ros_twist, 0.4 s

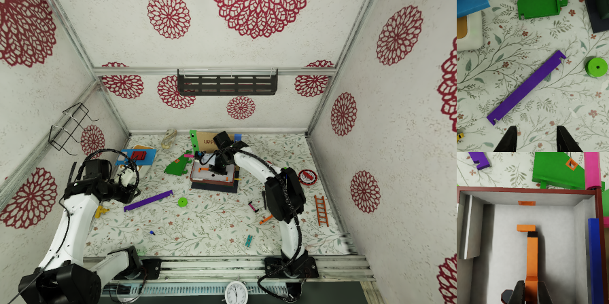R 388 16 140, 22 53 -82, 98 -13 18, 9. L 248 319 181, 46 -17 -87, -35 -94 0, 34. Camera -130 -64 879, 64 0 -77, -1 -100 0

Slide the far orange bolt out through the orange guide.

right_twist: {linear: {x: 0.000, y: -0.002, z: 0.002}, angular: {x: 0.00, y: 0.00, z: -0.01}}
right_gripper: {position: 0.000}
left_twist: {linear: {x: 0.000, y: 0.000, z: 0.000}, angular: {x: 0.00, y: 0.00, z: 0.00}}
left_gripper: {position: 0.034}
